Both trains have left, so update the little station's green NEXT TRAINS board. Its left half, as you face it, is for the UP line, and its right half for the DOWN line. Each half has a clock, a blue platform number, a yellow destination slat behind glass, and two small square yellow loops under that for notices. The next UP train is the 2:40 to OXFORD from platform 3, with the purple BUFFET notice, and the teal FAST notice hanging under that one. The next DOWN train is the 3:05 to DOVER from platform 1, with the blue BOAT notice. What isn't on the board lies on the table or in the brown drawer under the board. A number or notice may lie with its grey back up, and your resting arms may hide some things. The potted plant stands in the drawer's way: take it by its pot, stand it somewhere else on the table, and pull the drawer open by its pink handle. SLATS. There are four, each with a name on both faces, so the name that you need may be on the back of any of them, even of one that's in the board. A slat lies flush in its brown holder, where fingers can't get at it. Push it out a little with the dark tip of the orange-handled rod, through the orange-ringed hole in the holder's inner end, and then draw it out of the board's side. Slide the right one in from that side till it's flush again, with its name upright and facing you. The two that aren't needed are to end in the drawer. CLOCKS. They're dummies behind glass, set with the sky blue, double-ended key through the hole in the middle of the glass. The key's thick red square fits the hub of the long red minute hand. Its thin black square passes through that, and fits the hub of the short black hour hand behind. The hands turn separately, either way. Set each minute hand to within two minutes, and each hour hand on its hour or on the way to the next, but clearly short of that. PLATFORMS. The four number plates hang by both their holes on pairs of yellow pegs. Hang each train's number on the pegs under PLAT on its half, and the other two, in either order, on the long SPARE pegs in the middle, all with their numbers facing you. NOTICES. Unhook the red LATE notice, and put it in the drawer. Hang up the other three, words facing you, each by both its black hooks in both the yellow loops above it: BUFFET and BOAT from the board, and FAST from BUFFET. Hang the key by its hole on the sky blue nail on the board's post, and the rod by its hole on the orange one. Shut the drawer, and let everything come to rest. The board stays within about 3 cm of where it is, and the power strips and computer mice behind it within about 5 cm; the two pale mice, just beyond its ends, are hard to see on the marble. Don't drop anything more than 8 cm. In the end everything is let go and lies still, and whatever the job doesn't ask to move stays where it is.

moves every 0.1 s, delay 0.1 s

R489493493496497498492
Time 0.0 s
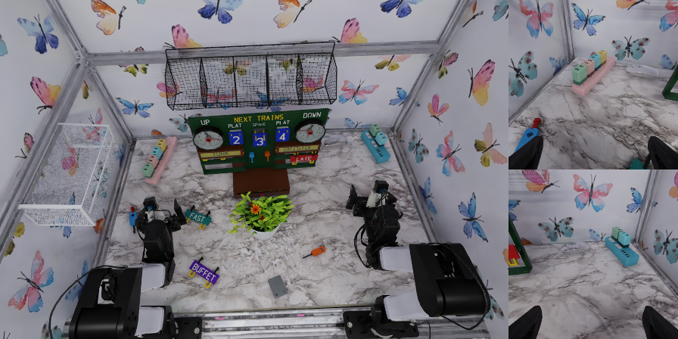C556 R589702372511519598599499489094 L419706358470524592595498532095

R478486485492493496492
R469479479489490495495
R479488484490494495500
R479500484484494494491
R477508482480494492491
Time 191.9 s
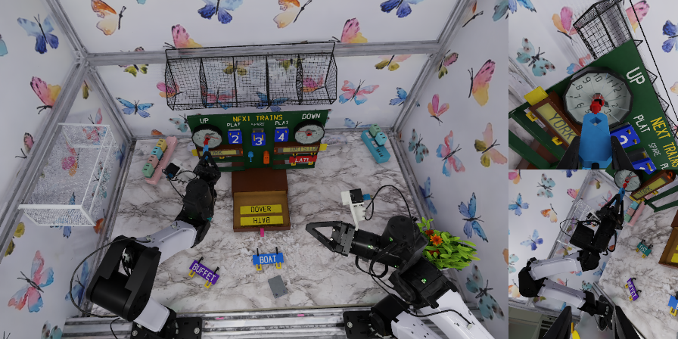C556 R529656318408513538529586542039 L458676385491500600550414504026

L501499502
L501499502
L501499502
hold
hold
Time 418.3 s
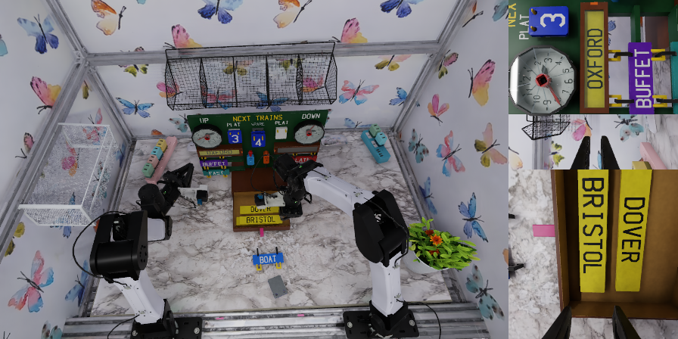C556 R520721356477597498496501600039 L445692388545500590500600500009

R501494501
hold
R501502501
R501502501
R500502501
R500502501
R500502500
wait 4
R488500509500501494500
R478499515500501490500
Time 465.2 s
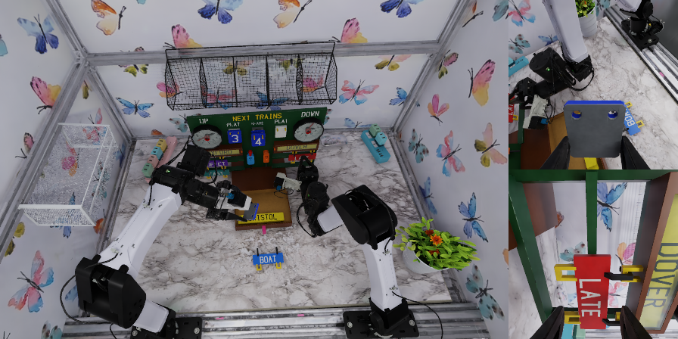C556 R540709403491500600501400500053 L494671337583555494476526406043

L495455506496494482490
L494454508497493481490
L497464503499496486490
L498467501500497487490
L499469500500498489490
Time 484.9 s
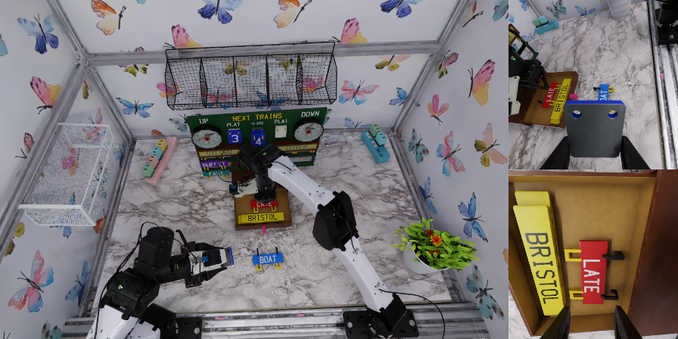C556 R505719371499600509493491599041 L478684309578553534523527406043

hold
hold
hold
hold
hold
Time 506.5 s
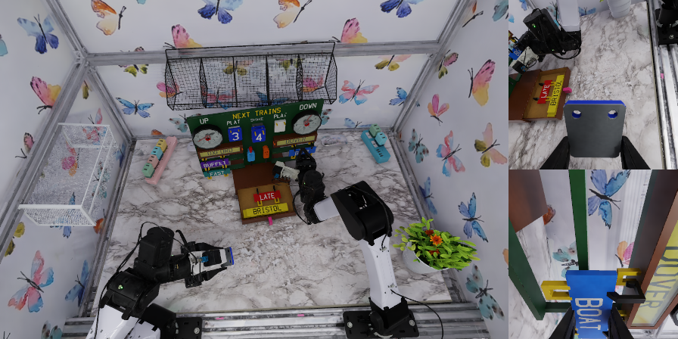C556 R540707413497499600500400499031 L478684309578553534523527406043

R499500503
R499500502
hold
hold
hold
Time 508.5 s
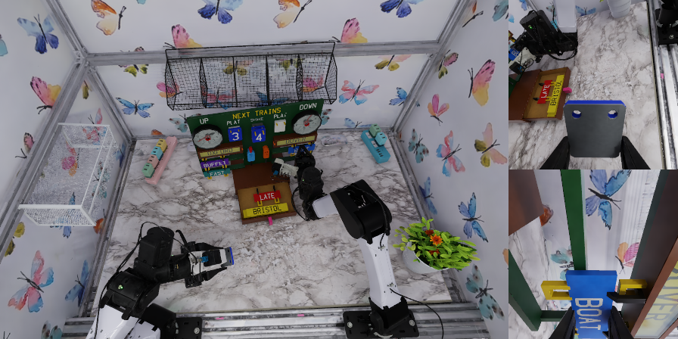C556 R539707416498499600501400499031 L478684309578553534523527406043

hold
R499501500
R499503500
R499504500
R499505501
R499502500
hold
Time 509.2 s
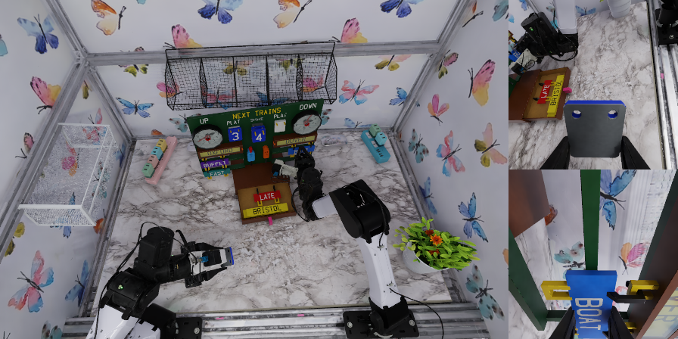C556 R539709416498500600500400500031 L478684309578553534523527406043

hold
hold
R500499500501499501514
R500499500501499501512
R500499499501499501509
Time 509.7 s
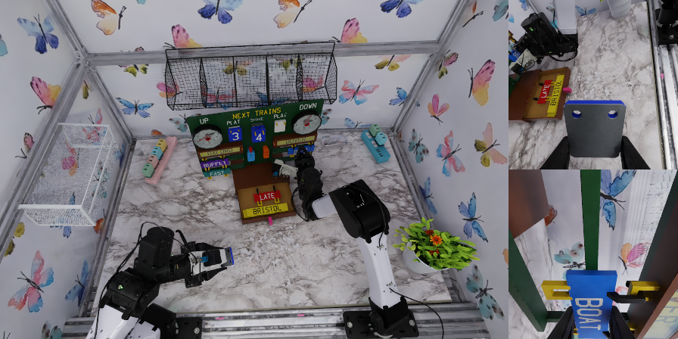C556 R539709417497500600500400500038 L478684309578553534523527406043

hold
hold
hold
R500501491
R499502482
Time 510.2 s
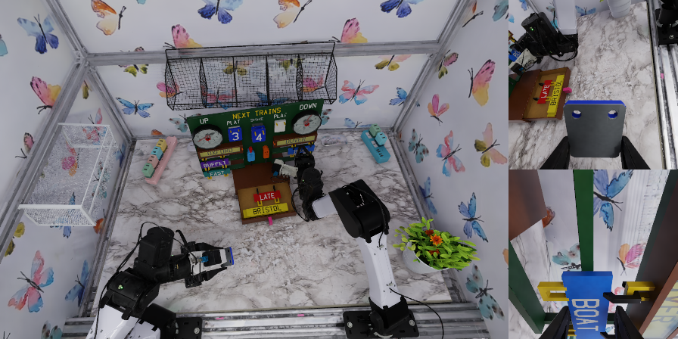C556 R539708416496499600501400499043 L478684309578553534523527406043

R499502483
R499494483
R497484485503500502500
R497482483504501502500
R498478485504501502500
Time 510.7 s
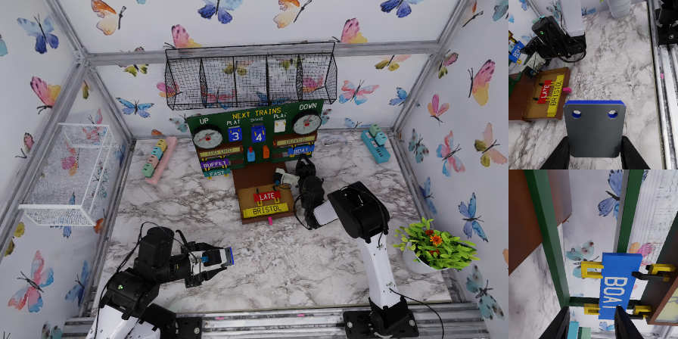C556 R540715410495504600499400504043 L478684309578553534523527406044

R499474488505502502500
R500474490505502502500
R500476490505502502500
R500479489504502502500
R499480490504502502500
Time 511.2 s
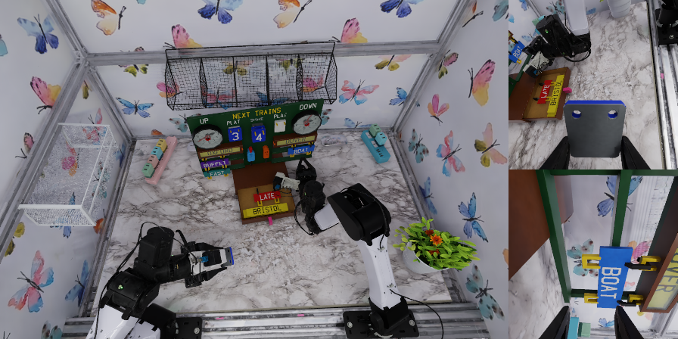C556 R540714406495503600499400503043 L478684309578553534523527406044

R499479493504502502500
R499478496505501502500
R500478498504501502500
R500479498504501502500
R500480498504501502500
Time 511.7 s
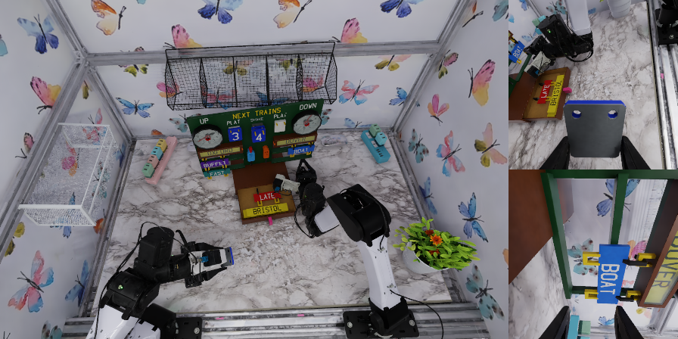C556 R540714404495503600499400502043 L478684309578553534523527406044

R500480498503501502500
R500482499503501501500
R500489499
hold
R499505499
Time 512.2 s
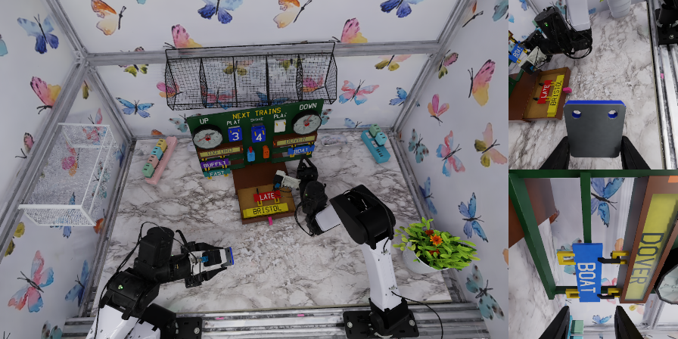C556 R540708404496498600501400498043 L478684309578553534523527406044

R500505500
R500504500
R500504500
R500504500
R500504500
R500504500
R500504500
R500504500
R501496490496495504500
R502488479493490509500
R501480474492486512506 L512497508501504498490
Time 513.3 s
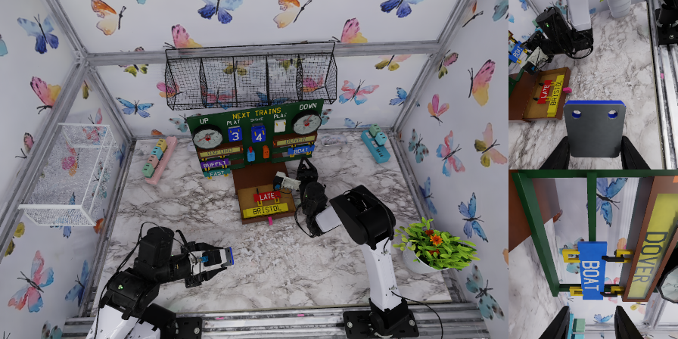C556 R540710402495502600501400502043 L478684309578553534523527406044

R497468477496485515506 L524494517503509496490
R496472482496485515500 L533491523504513495490
R495482480493485514500 L538484526507516492490
R495487478492484513500 L540476527511517490490
R495486478492485513500 L540473526512517489490
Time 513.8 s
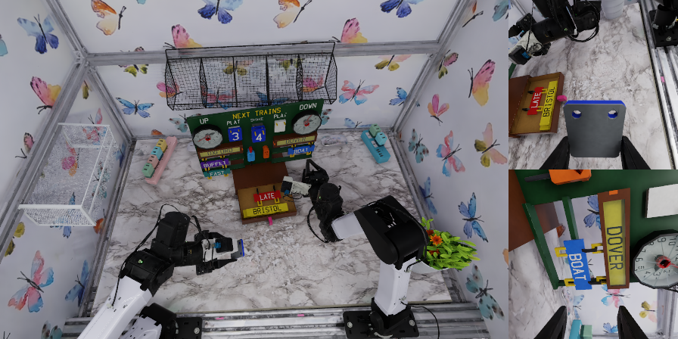C556 R542700392480508598514401510048 L486687317581554524514522403044

R495484478492485513507 L541472524513518488490
R494484477492484513507 L541473524512518488490
R494485477492484513500 L539475523512518488490
R494486476491484513500 L540476522511518488490
R494487474491484513500 L540476522511518488490
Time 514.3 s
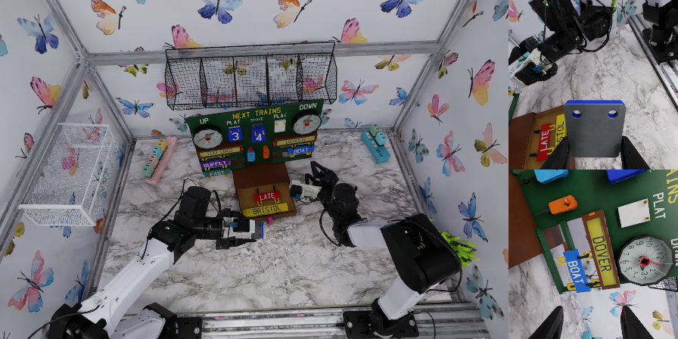C556 R542693384464511593525405521054 L500682328589544512498529404044

R494487474490484512500 L539478520510518488490
R494487474490484512507 L538479520510518488490
R494487474490484512507 L538480519509518489490
R494490473490484512500 L537481518508517489490
R494491472489484512500 L537482517508518489490
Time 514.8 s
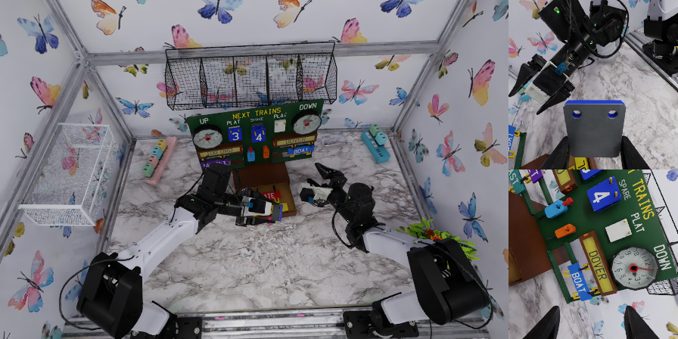C556 R542685375448512585533411532061 L514677339594534498484538409044

R495490471489483512500 L537484517507518489490
R495489472489484512500 L536485516507517489490
R495488471489484512505 L536487516506517489490
R494489470488483513505 L536487515505518489490
R494490470488483512500 L535487516505517490490
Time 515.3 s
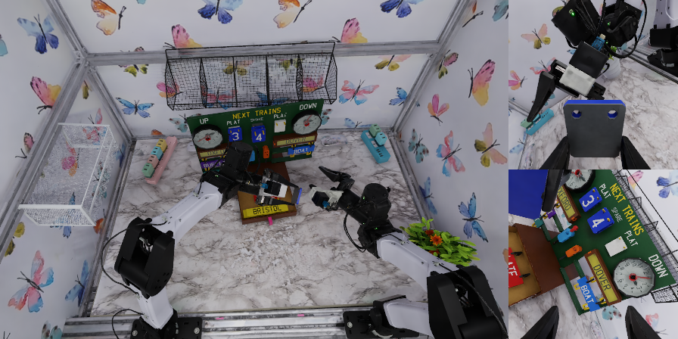C556 R542679366434510575538419545064 L528672350596524483473548417044

R495487467488482514500 L522493506503513493490
R495484463487480515500 L510499496499509497490
R495482461487479515500 L502502491497506499490
R495483463487480514500 L502502493498504500490
R494487468487482512500 L503502494498503500490
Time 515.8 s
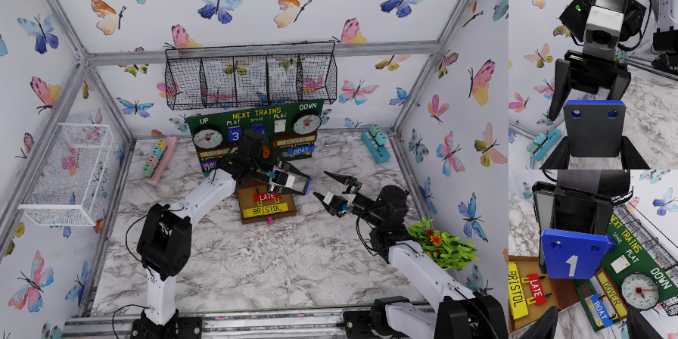C556 R543671356421505561540430559065 L535669354595518474468555423044

R495494477489486509500 L503503495498503500490
R496495480490488508500 L503503496498502500490
R497495483492490507500 L502503498
R498493483493491506500 L501502499
R499492484495492505500 L500501500
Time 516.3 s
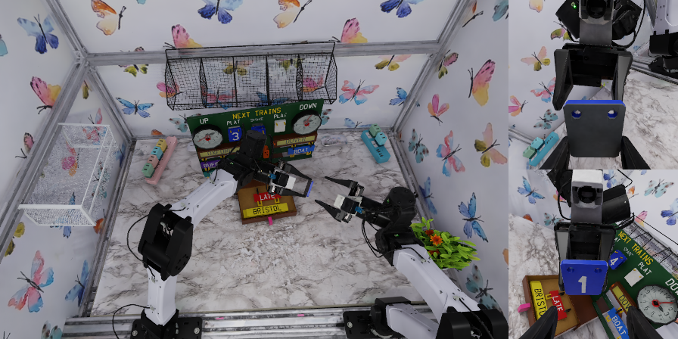C556 R542668349413503549538440571065 L535669353594517471467554423044

R500492486496493505500
R500493487496493505500
R500493488496493505500
R500493489496494504500
R500494491498495503500
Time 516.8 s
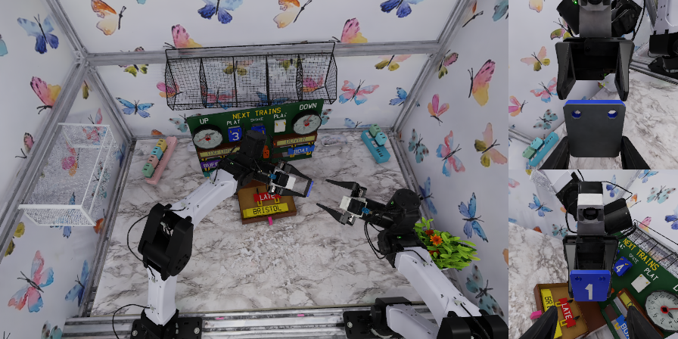C556 R542666345410500544536445575065 L535669353594517471467554423044

R500496493498497502500
R500497495499498502500
R500498496
R500499496
R500498497
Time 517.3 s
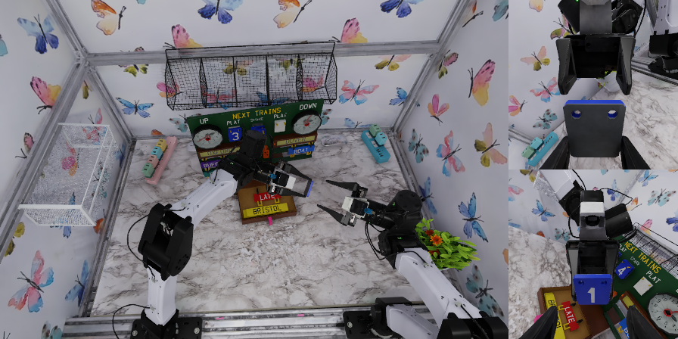C556 R542664344409499541536447577065 L535669353594517471467554423044

R500498497
R501499498
hold
hold
hold
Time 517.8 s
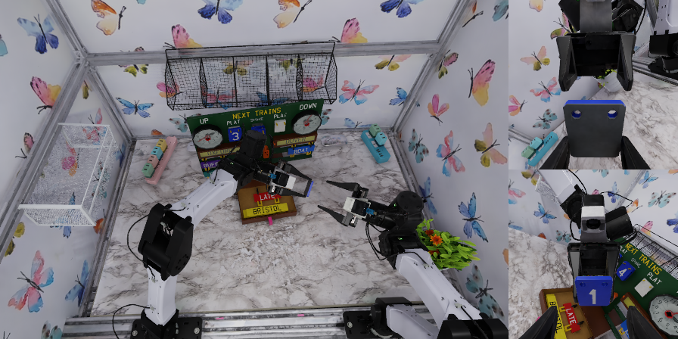C556 R542664343408498540535447577065 L535669353594517471467554422044

hold
R493499504500500499500
R487498506
R486497507
R489497510
R493496512501503499500
R494496511501503499500
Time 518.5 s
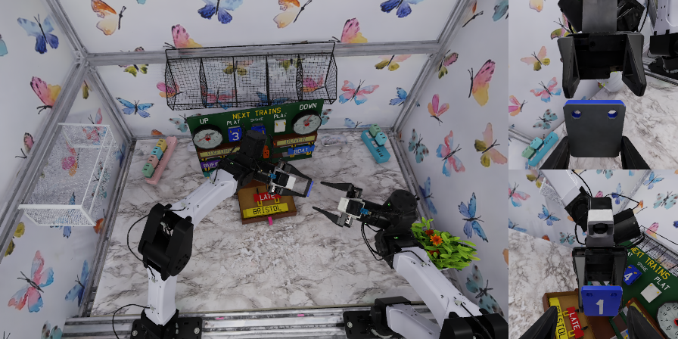C556 R538664343407499538533448579065 L535669353594517471467554423044

R494496510
R493495510
R492496511
R493496510
R493495510
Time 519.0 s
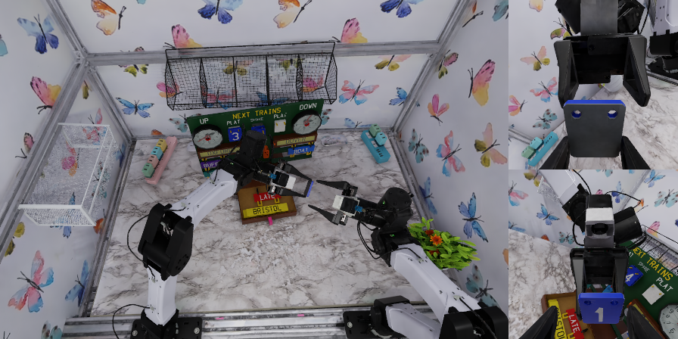C556 R536665344408499538533449579065 L535669353594517471467554422044

R493494510502502499500
R493494510502502499500
R495494509502502499500
R497496508502502499500
R498496507
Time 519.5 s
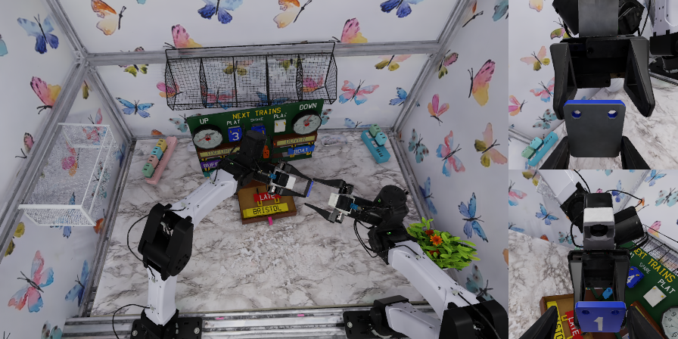C556 R534664345408499538533449579065 L535669353594517471467554422044

R498496507
R498495506
R498495506
R499496505
R499499503
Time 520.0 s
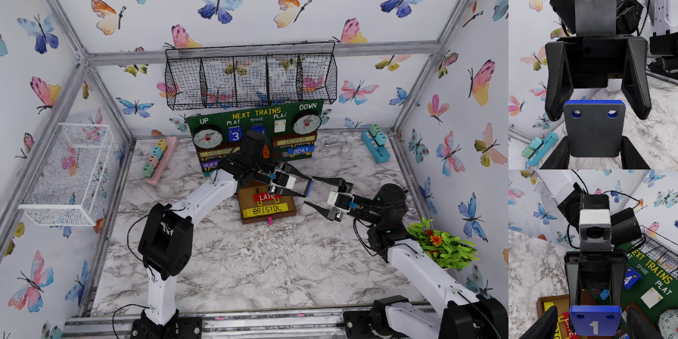C556 R533663346408499539534447578065 L535669353594517471467554422044

hold
hold
hold
hold
R500500500500500500466
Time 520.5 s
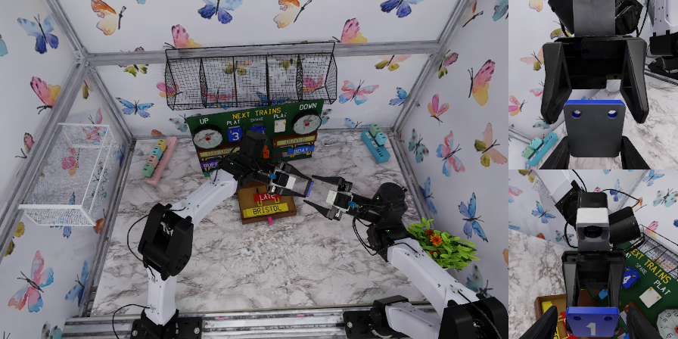C556 R533663347408500540534447578065 L535669353594517471467554422044

R500500500500500500466
R500500500500500500482
R500500499500500500489
R500500499500500500489
R500500499500500500489
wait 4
L500500500500500500515
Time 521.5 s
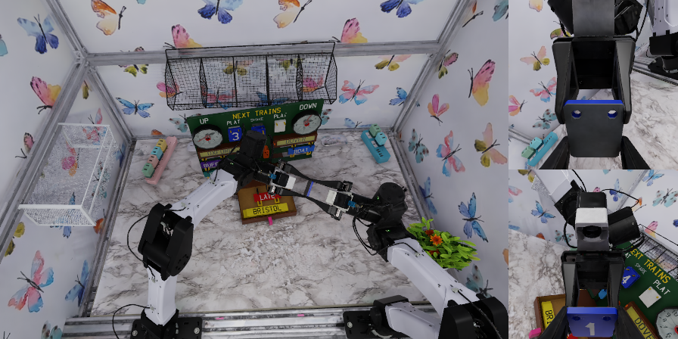C556 R533663347408500540534447578043 L535670353594517471466554422044

L500500500500500500515
L500500500500500500512
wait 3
L492499504
L486498506
L483497506
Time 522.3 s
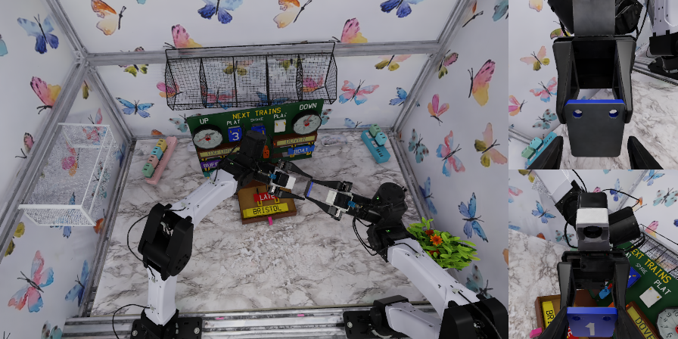C556 R533663347408500540534447578043 L535670353594517471466553422058

L484495505
L486492503
L488491501
L488490500
L488490501
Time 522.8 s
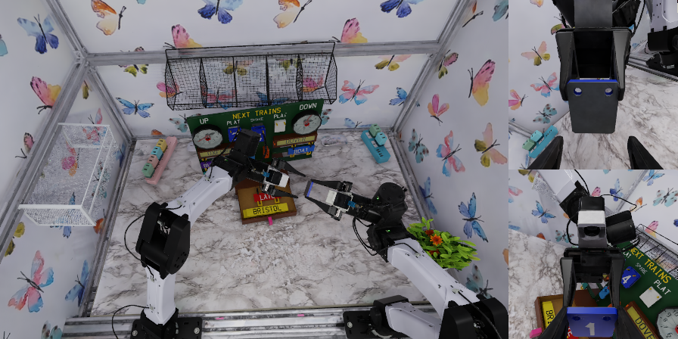C556 R533663347408500540534447578043 L530670355594518472467553422058

L488491501
L488491501
L490491500
L493492499
L495494498
